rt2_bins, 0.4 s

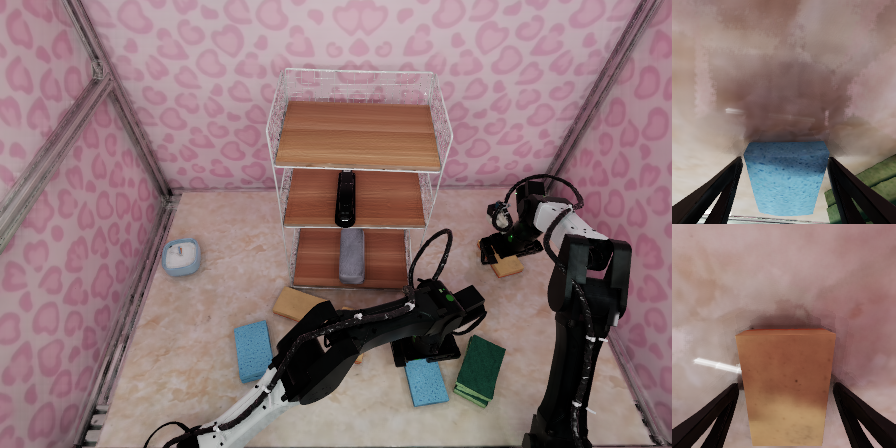R 492 -377 16, 19 5 -98, 27 -96 0, 93. L 218 -125 18, 0 -1 -100, 15 -99 1, 88. Camera -111 55 885, 64 0 -77, 0 -100 -1

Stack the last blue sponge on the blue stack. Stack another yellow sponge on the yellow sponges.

0 130 128 129 128 127 128 211 128 128 127 129 128 130 204
